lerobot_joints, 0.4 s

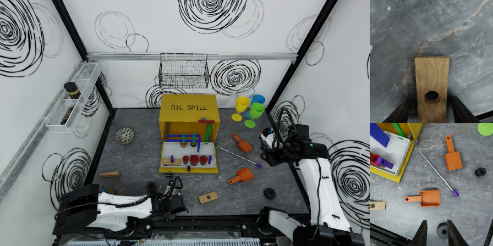R joints -13 64 68 -70 -15 -30, 243 -312 229, 43 17 -89, 36 -93 -1, 27. L joints -77 71 25 -33 -17 -58, 92 128 17, 32 -11 -94, -31 -95 1, 55. Camera -119 63 901, 64 -2 -77, -1 -100 1
{"right_j1.pos": -13.3, "right_j2.pos": 63.8, "right_j3.pos": 67.6, "right_j4.pos": -70.4, "right_j5.pos": -14.9, "right_j6.pos": -30.3, "right_grip.pos": 30, "left_j1.pos": -76.8, "left_j2.pos": 70.5, "left_j3.pos": 24.6, "left_j4.pos": -32.9, "left_j5.pos": -17.2, "left_j6.pos": -57.8, "left_grip.pos": 60}

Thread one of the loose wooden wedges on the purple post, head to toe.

{"right_j1.pos": -13.3, "right_j2.pos": 63.8, "right_j3.pos": 67.6, "right_j4.pos": -70.2, "right_j5.pos": -14.9, "right_j6.pos": -30.3, "right_grip.pos": 31, "left_j1.pos": -76.6, "left_j2.pos": 71.1, "left_j3.pos": 24.5, "left_j4.pos": -31.9, "left_j5.pos": -16.8, "left_j6.pos": -57.4, "left_grip.pos": 61}
